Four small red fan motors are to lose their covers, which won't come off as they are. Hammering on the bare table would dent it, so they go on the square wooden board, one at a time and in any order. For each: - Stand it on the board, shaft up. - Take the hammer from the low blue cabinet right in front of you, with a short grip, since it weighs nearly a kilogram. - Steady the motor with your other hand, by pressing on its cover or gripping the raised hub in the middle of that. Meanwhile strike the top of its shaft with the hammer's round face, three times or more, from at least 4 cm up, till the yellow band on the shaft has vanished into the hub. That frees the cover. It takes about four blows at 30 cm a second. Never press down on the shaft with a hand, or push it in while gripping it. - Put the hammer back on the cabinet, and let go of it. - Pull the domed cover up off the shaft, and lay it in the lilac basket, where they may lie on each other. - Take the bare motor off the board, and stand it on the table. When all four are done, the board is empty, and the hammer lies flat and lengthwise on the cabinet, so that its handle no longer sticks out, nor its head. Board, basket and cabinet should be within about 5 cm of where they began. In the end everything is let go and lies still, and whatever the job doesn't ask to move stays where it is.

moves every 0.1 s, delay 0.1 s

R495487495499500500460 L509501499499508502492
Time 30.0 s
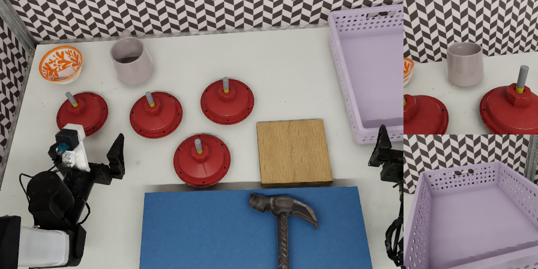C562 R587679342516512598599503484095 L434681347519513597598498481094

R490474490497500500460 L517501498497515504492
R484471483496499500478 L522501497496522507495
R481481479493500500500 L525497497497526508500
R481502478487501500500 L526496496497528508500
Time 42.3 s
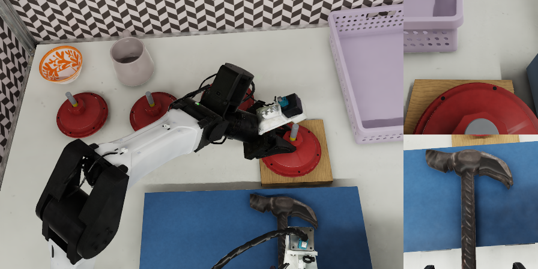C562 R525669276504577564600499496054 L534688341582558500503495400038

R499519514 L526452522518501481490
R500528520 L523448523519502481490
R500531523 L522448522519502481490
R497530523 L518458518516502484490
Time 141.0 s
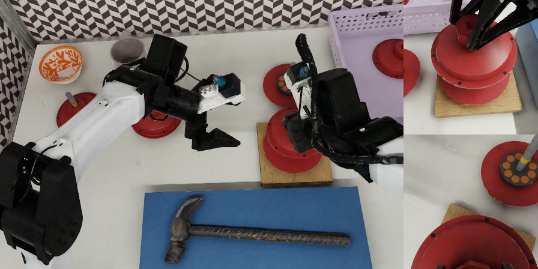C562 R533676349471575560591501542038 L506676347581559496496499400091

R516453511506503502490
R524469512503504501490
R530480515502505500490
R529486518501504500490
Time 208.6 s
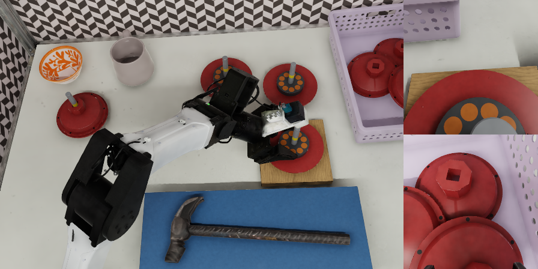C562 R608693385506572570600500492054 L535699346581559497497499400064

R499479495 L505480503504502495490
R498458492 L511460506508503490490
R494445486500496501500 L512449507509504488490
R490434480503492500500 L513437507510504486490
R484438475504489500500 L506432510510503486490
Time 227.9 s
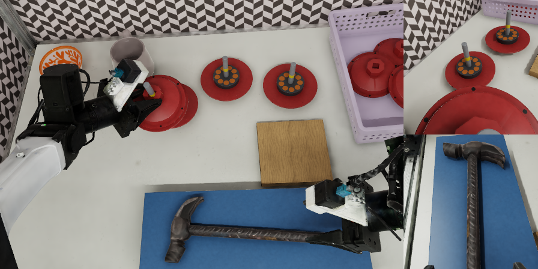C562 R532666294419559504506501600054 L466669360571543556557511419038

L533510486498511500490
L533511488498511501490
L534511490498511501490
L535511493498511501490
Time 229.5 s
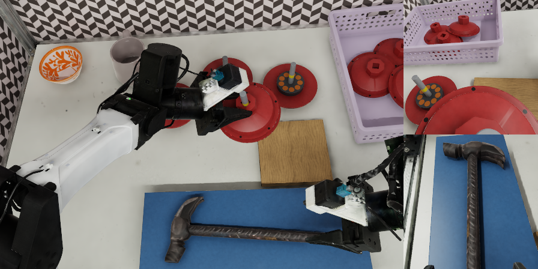C562 R532666294419559504506501600054 L512666351588543520516513402038

R491505500500500498500 L536519494496509502490
R482510501499500496500 L536519494496509502490
R475515502499501494500 L536520494496509503490
R475519506498503493500 L536521494495508503490
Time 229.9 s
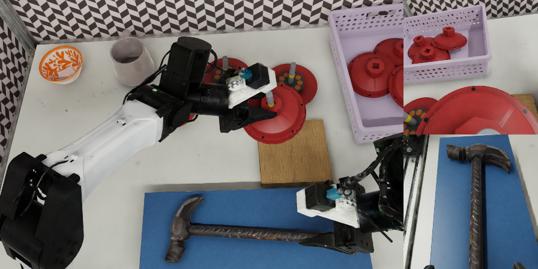C562 R528666293420560502502500600054 L524665350590542511506514401038

R475522508498505493500 L534525494495508503490
R476523509498506493500 L533529494495507503490
R476523509499506493500 L527536496495506503490
R476522509500506493500 L521540497495505503490
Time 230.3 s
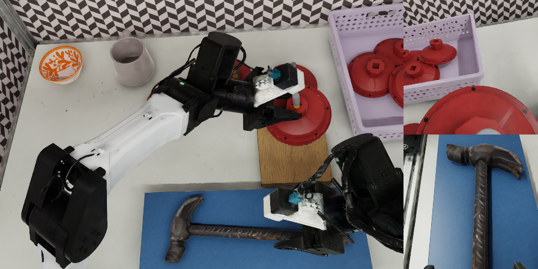C562 R519671292424565500501501600054 L536666348591542504498514401038

R476521510500505493500 L512540499495504503490
R475520510500505493500 L507537501497502502490
R475519511501505494500 L504530502
R473514512502505495500 L504525502
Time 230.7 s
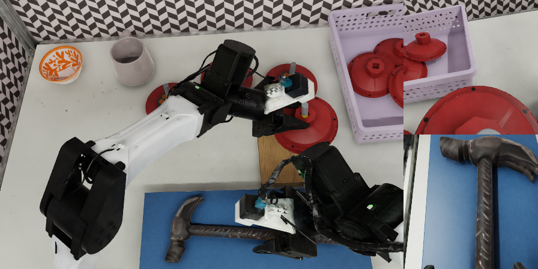C562 R510678292430572499502503600054 L539673348590544500495511401038

R473513513503505496500 L501533500497500503490
R472513513503504496500 L498544498494499507490
R481509512503504497500 L497545497493499507490
R484509511503504498500 L495551496491499509490
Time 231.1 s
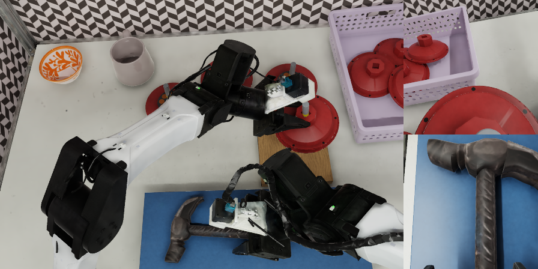C562 R502684293435576499503503600054 L539674348590544500495512401038

R486509510503504498500 L493553495490498510490
R484510509502503498500 L492554495490497511490
R488508508502502499500 L492550495491497510490
R491506508502502500500 L492549496491497510490
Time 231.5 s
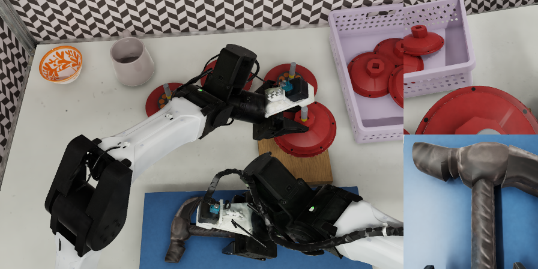C562 R498687294437578500504503600054 L539678348589546499494509401038

R492505507502502501500 L492548496491497510490
R491506506 L492548496491497510490
R491507505 L492548496491497510490
R491507506 L492548495491497510490
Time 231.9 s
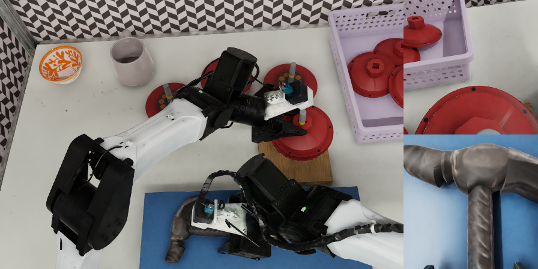C562 R496689294437578501504502600054 L538680347588548499495507400038

R491507506 L491548495491497510490
R492506505 L491547494491498510490
R494504505 L492545494491498509490
R496502505 L492543495492498509490
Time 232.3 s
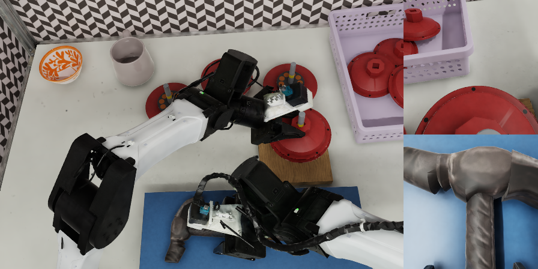C562 R494691295437578501504502600054 L538683347587550499496505400038

R498501504 L493541495493498508490
R498501504 L493539495493498508490
R498502504 L493538495493498508490
R499502503 L493538495493498507490
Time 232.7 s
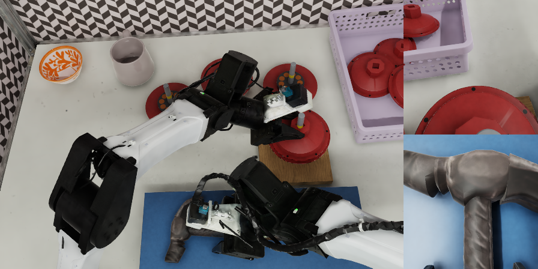C562 R494691295437577502505502600054 L538684347586551499496505400038

R499501502 L494535495493498507490
L495525496495499505490
L498511499498499502490
hold
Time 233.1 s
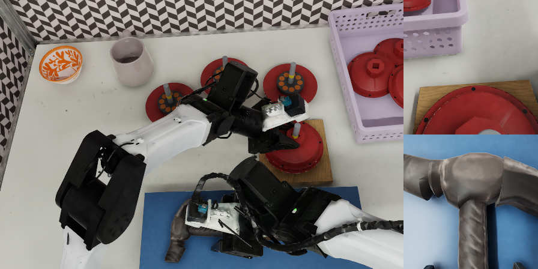C562 R493691296437577503506501600054 L536693346583555497497499400038

hold
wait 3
L499502499
L499502499
L499502499
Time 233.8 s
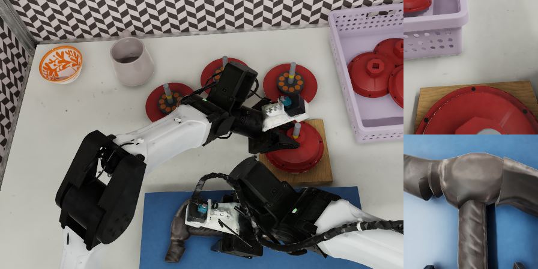C562 R493691296437577503506501600054 L536693346583555497497499400038

L499501499
L499501499
R501501499500500499460 L499501499499500502514
R501501500500500499460 L499501499499500502514
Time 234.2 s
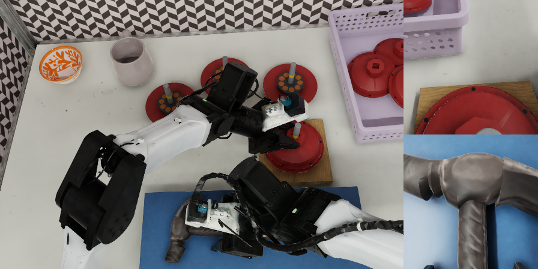C562 R493691296436577503506501600045 L536693346583555497497499400038

R501501499500500499465 L499501499499500501513
R501501499500500499482 L498502499
R501501499500500499482 L497502500
R501501499500500499482 L497502500
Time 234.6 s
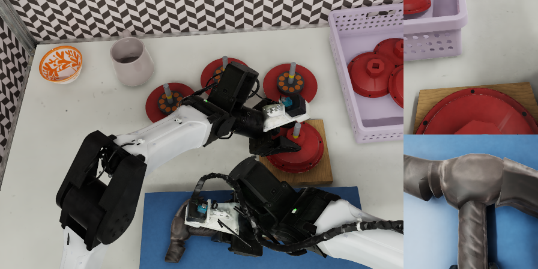C562 R493691296437577503506500600019 L537693346584555497497500400050

R494488503502500504490 L497502500
R487474506505499509490 L497502500
R482465509507498512490 L498502499
R479452510509498515490 L490500501497499500500
R475439512510497518490 L481498503495497498500
R479427514512498517490 L473496504494496496500
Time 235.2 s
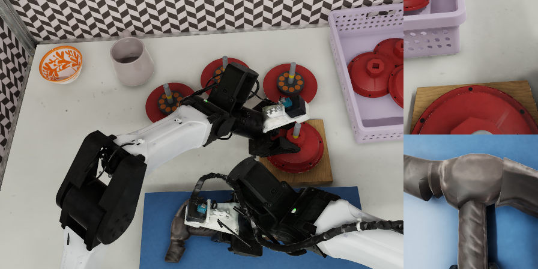C562 R493691296437578503506501600019 L536693346583555497497498400050

R479428514513498518490 L477495502494497496500
R477430515514498519490 L489494501497499496500
R476433514514497521490 L499494498499501497500
R476434513514497521490 L502496495499502497500
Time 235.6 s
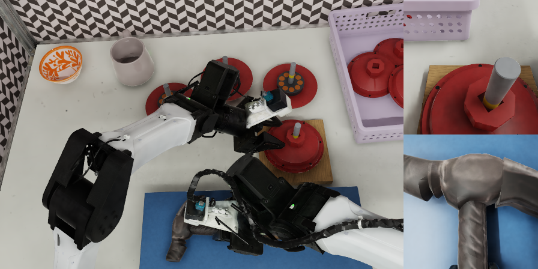C562 R494690296440580503507502600019 L528693348584555498502494400050

R474432514514497522490 L502496495499501498500
R474432514514497523490 L502497495
R479422515516498521490 L492496497497500497500
R489425518519501516490 L488499506492496497500
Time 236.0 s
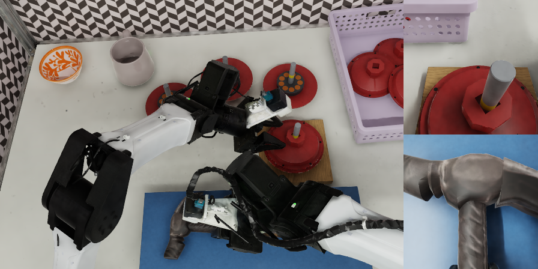C562 R493685297438578505507499600019 L529692347584554497501493400050

R500435520520504510490 L485502515486492498500
R512452523521508503490 L489505521486491499500
R521467525521511497490 L496509522487492500500
R526473529523513494490 L500521513490495501500
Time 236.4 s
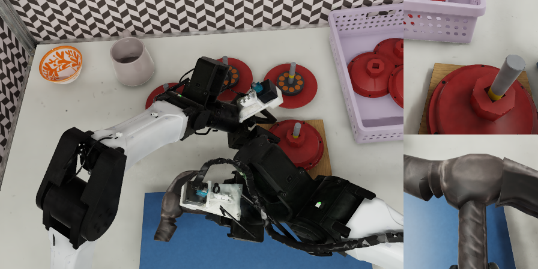C562 R493669300432572517510486598019 L526689350587550498507485401050

R527472532526515493490 L499536503491498503500
R527468535528516494490 L496539499492499504500
R528465536530517494490 L497533498494499503500
R528466535531518494490 L497527499495499503500
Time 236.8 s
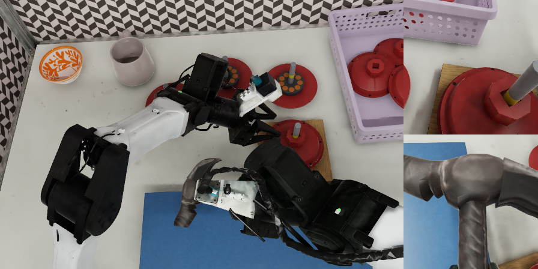C562 R502666305444575536518469593019 L526691352587550498509480402050

R530468534531519493490 L497524500495499502500
R532472533531519492490 L498522500496499502500
R535474533530520491490 L498523500496500502500
R537474534531522491490 L497521500496500503500
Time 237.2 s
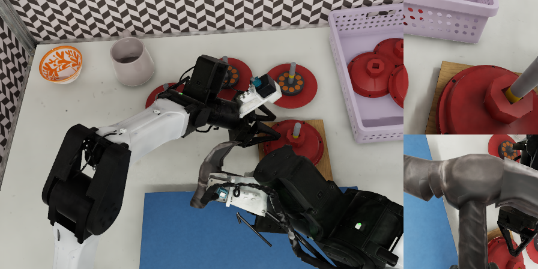C562 R510661310456571555523449583019 L526693352587550498509479403050

R537470535532523492490 L497516500497500502500
R538467535534523492490 L498506501
R538463534535524492490 L498502501
R540460534536524493490 L499502501
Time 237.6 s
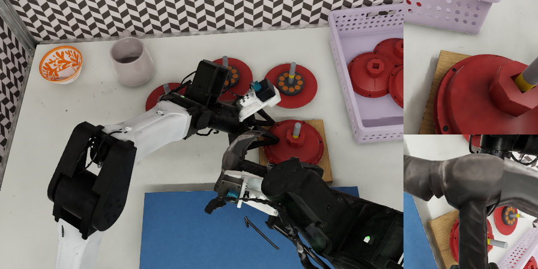C562 R519660314472564572524432570019 L526697352586550496509476403050

R542459532536525493490 L499502501
R545458530536525493490 L498509500
R548456529536526493490 L497517499
R550455528536527493490 L497517499
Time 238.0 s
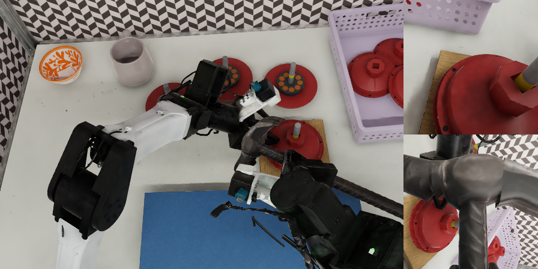C562 R527657319486550586521417551019 L526697352587550496509476403050

R552453527536527494490 L497516499
R552452524534526496490 L496516499500498503500
R548452520532524498490 L496516499500498504500
R543453515529522501490 L497516499500498504500
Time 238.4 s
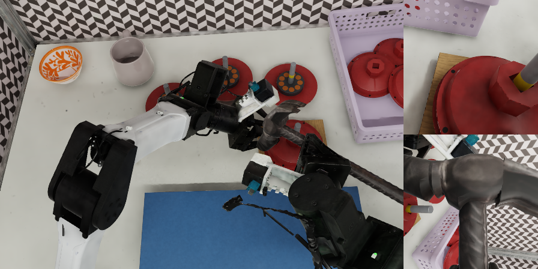C562 R536654326500531595514406531019 L526697352588548495507476403051

R534457510524518504490 L496516499499498505500
R532461507522516505490 L497516498499498505500
R531465505520515505490 L497516498499498505500
R531469503518515505490 L496515498499498505500
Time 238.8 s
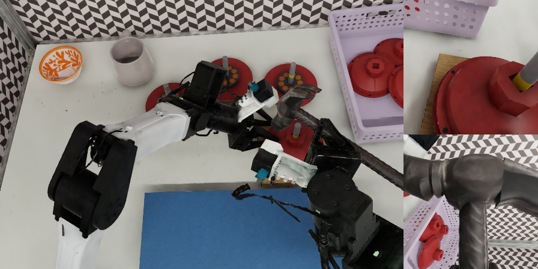C562 R541649330506518598511402517019 L526697352588547495507477403051

R530470503517514505490 L496516499499498505500
R529470502517514506490 L496515499498498505500
R528471502517513507490 L496515499498498505500
R527473501516513507490 L496515499498498505500
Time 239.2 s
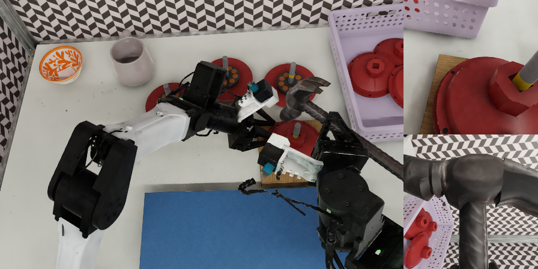C562 R544646331510512599509401511019 L526697352588547495507477403051

R525475500514512507490 L496516499498498505500
R522478499513511507490 L496515498498498505500
R520480498512510507490 L496515498498498505500
R519482497511510508490 L496515498498498505500
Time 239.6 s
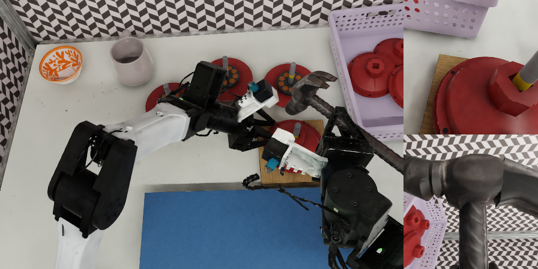C562 R546644332512508599508401507019 L526697352588547495507477403051

R519482497511510508490 L496516498498498505500
R519482498511510508490 L497515498498498505500
R517482498511509508490 L497515498498498505500
R513481498510507508490 L496515498498498506500
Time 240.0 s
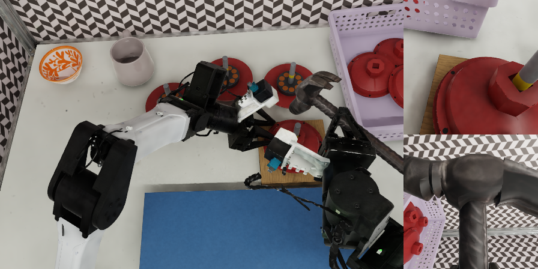C562 R548645332515507599508400506019 L526697352588547495507477403051

R508480498510504508490 L496516499498498506500
R503482499508502507490 L496515499498498506500
R500486500507500506490 L496515499498498505500
R499490500505499505490 L496515499498498505500
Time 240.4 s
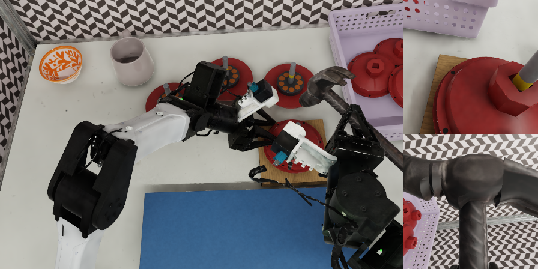C562 R551642332521502598512401500019 L526697352588547495507477403051

R498494500503498503490 L496515499498498505500
R497498500 L496515498498498506500
R497501501 L497515498498498506500
R497502501 L496516498498498506500
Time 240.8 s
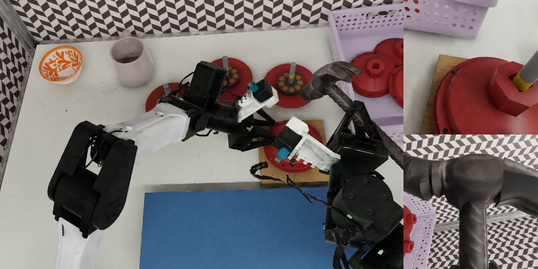C562 R551639331522499598516401495019 L526697352588547495507477403051

R498503501 L496515499498498505500
R498503501 L496515499498498505500
R498503501 L496515499498498506500
R498502500 L496515498498498506500
R498502500 L496515498498498506500
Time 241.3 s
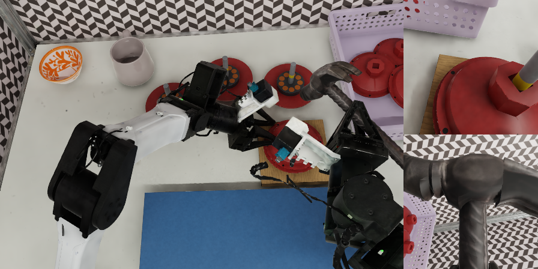C562 R551639332521499598516401495019 L526697352588547495507477403051

R499502500 L496515499499498505500
R499502500 L496515499499498505500
R499502500 L496516499498498506500
L496516498498498506500
L496516499498498506500
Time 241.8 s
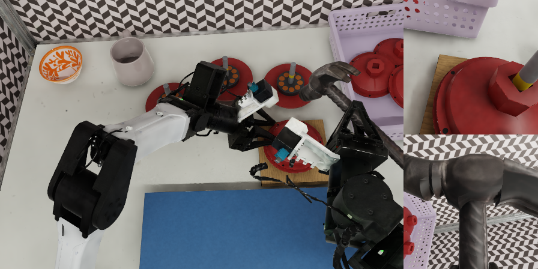C562 R551639332521499598516401496019 L526697352588546495507477403051

L496515499498498506500
L496515499498498506500
L496515499499498505500
L496515499499498505500
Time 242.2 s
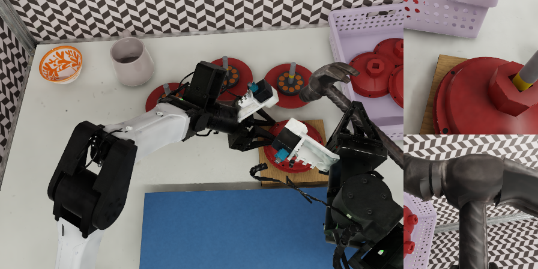C562 R551640332521500598515401496019 L526697352588546495507477403051

R499511499504501498490 L496515499498498505500
R498522497508501497490 L496516498498498506500
R498532499503501496490 L496515498498498506500
R496533500496501496490 L496515498498498506500
R496524499495500495490 L496516499498498506500
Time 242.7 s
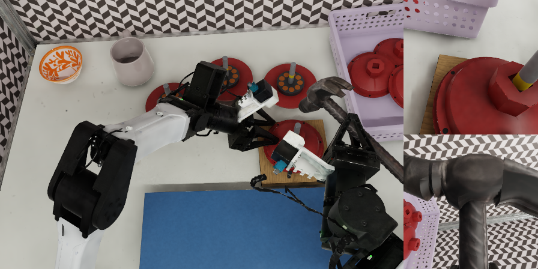C562 R551649331521499598510401497019 L526697352588546495507477403051

R496522497496500494490 L496515499498498506500
R495530498501501492490 L496515499498498505500
R494536500507502490490 L496515499499498505500
R496536501506502492490 L496515499498498505500
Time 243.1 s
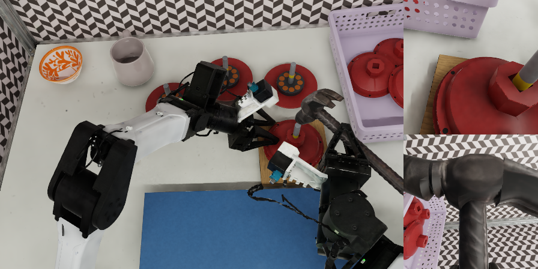C562 R550658331520501598504400500019 L526697352588546495507477403051

R500525499504501496490 L496515498498498506500
R503486497503501501490 L496515498498498506500
R503462497501501503490 L496515498498498506500
R504446496503501505490 L496515499498498506500
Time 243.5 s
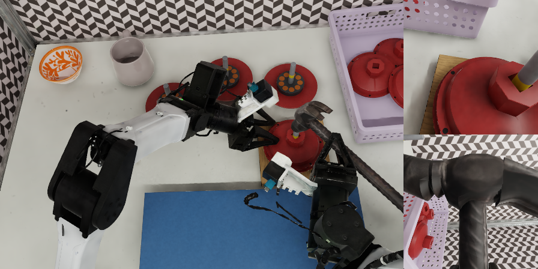C562 R549664331520497598500400497019 L526697352588546495507477403051

R503435498507501509490 L496515499498498505500
R501468502501500508490 L496515499499498505500
R500505505492499505490 L496515499498498505500
R498535504487499496490 L496515498498498506500
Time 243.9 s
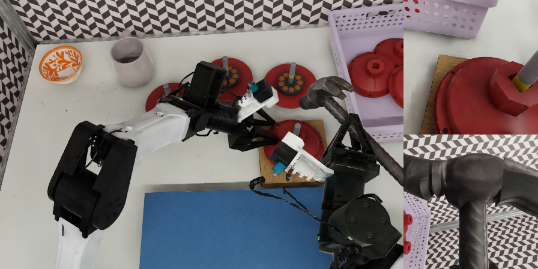C562 R551645330522491597512401489019 L526697352588546495507477403051

R495545502486499489490 L496516498498498506500
R494543502496500488490 L497515498498498506500
R493544502504500488490 L496515499498498506500
R496540502504501491490 L496515499498498506500
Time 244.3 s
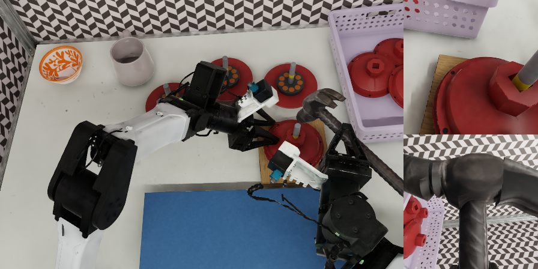C562 R550658331521499598504400498019 L526697352588546495507477403051

R500527500503500496490 L496515499498498505500
R501486498502500501490 L496515499499498505500
R502463498501500503490 L496515499499498505500
R502446497503500505490 L496516498498498506500
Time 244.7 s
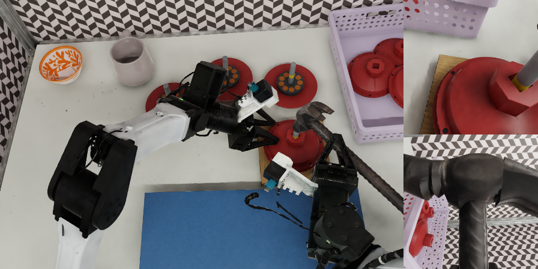C562 R550664331521497598500400497019 L526697352588546495507477403051

R501436499506500509490 L496515498498498506500
R500469502501499508490 L496515499498498506500
R500506505492499505490 L496515499498498506500
R498536504487499496490 L496515499498498506500
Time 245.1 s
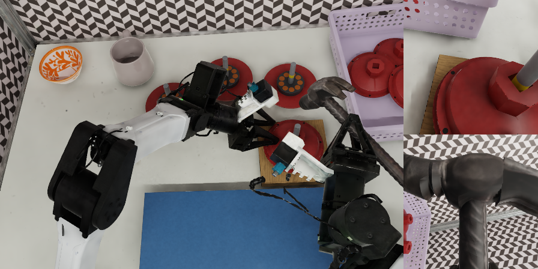C562 R551646330522491597512401488019 L526697352588546495507477403051

R494546503485499489490 L496515499499498505500
R494544502495499488490 L496515499499498505500
R493544503504500488490 L496515499499498505500
R496542503504500491490 L496516498498498506500
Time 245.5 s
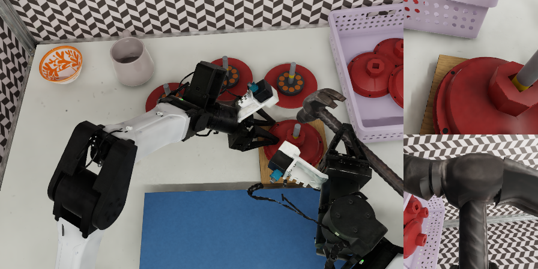C562 R550658331522499598504400498019 L526697352588546495507477403051

R499528501503500496490 L496515498498498506500
R502486498503500501490 L496515499498498506500
R502463498501499503490 L496515499498498506500
R502446497503499505490 L496515499498498506500
